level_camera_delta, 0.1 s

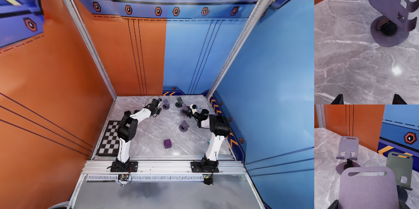R 292 779 598, -70 7 71, 71 -10 70, 59. L 3 790 605, 24 73 64, 88 12 -47, 53. Camera 885, 0 76 64, 100 0 0

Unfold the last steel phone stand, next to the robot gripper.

R499530490484500506484 L465500516485450493501
